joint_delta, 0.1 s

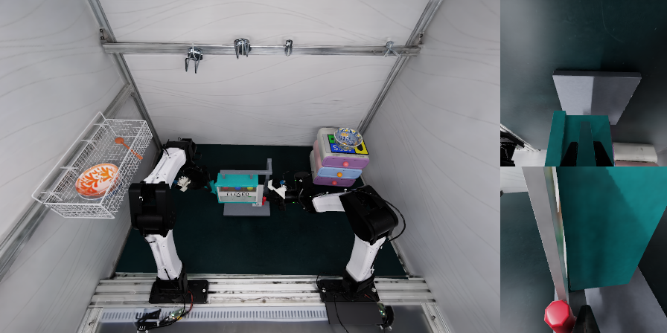R joints 23 109 49 27 -54 -27, 338 -14 100, 13 94 -32, 99 -15 -2, 0. L joints -2 111 97 -77 25 -91, 361 227 144, -3 -42 -91, 100 -1 -3, 10. Camera -125 64 865, 64 -2 -76, -1 -100 1

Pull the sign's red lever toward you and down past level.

R512461449535510511500 L500497500502500496490
